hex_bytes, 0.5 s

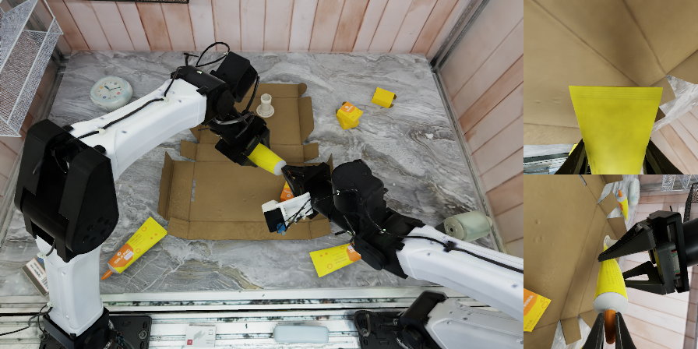R 72 570 296, -58 42 70, -25 -91 34, 11. L 12 604 358, 48 88 -1, 61 -33 73, 47. Camera 702, 3 89 45, 100 -3 0

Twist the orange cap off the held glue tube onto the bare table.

80080080080580F7FAFFF8017EF81780F7FD7EC9AB
